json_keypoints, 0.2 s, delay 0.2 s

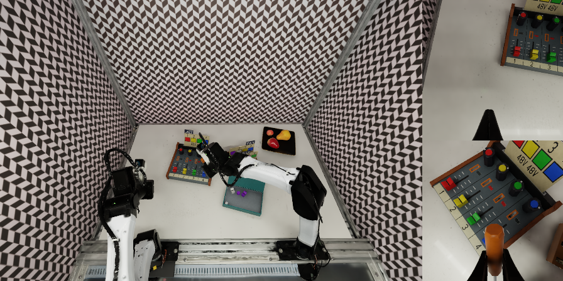R 333 88 139, 48 41 -77, 68 -73 4, 15. L 214 335 187, 65 1 -76, 0 -100 -1, 0. Camera -123 71 879, 64 0 -77, -1 -100 0
{"right": {"points": [274.8, 38.5, 232.3, 320.6, 100.4, 138.7, 344.8, 74.6, 140.1]}, "left": {"points": [135.7, 334.1, 278.4, 213.8, 324.8, 187.2, 213.8, 344.8, 187.4]}}

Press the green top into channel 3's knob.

{"right": {"points": [229.4, -26.9, 223.0, 236.9, -4.3, 105.0, 253.1, -16.1, 105.4]}, "left": {"points": [135.9, 334.1, 278.6, 214.0, 324.7, 187.4, 214.0, 344.7, 187.6]}}
